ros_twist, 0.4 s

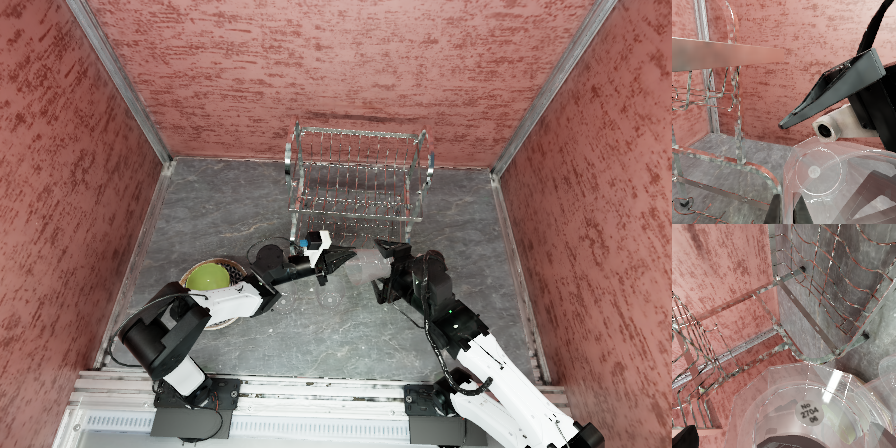R 270 -116 237, 72 55 -42, -52 3 -85, 92. L 285 -55 246, 27 -96 12, -96 -27 5, 6. Camera -81 -11 991, 51 -1 -86, 3 -100 3

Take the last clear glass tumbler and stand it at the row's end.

right_twist: {linear: {x: 0.007, y: -0.037, z: -0.017}, angular: {x: -0.07, y: -0.03, z: 0.14}}
right_gripper: {position: 0.093}
left_twist: {linear: {x: -0.005, y: 0.039, z: -0.021}, angular: {x: 0.10, y: 0.10, z: 0.06}}
left_gripper: {position: 0.000}
